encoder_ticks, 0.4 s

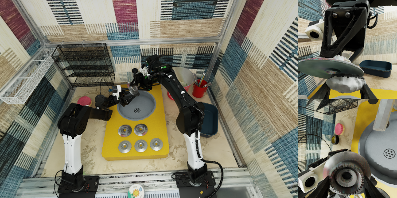R joints 24 121 130 -60 -36 33, 440 -5 276, 23 74 -63, 15 -67 -73, 52. L joints -19 124 66 87 56 -14, 427 11 236, 21 -94 26, -95 -25 -16, 45. Camera -147 -75 853, 64 -1 -77, -4 -100 -2
2321,3421,3524,1367,1636,2427,52,1832,3461,2799,3039,2682,1888,45

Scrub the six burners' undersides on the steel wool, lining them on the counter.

2340,3336,3413,1378,1649,2446,28,1832,3461,2799,3041,2684,1888,41
